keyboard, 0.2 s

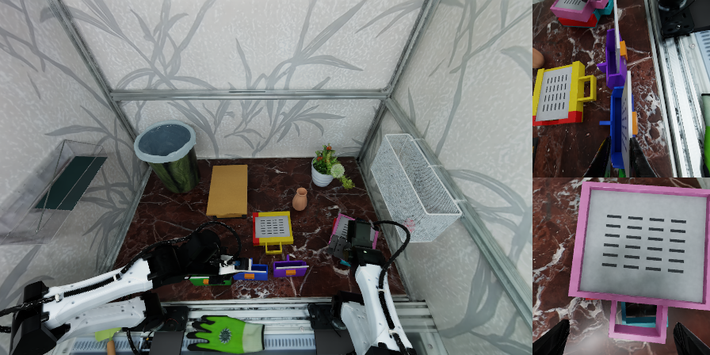R 295 798 319, 18 87 46, 92 2 -39, 91. L -85 731 233, 69 71 15, -1 22 -98, 17. Camera 893, 0 77 64, 100 0 0

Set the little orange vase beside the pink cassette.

R> d3 f1 s5 k1 e1
